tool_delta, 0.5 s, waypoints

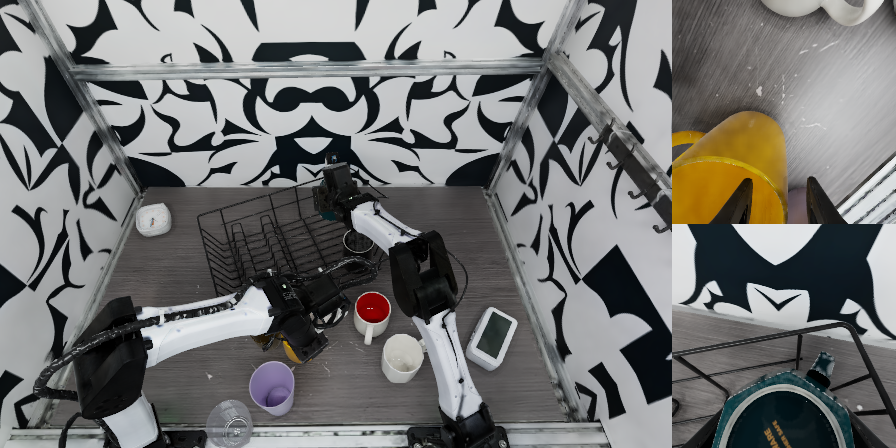R -10 762 731, -19 59 79, 97 0 23, 78. L -56 797 307, 14 99 10, 60 0 -80, 37. Camera 889, 0 78 63, 100 0 0

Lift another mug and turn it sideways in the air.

R480496513502498498459 L496502507499499502501
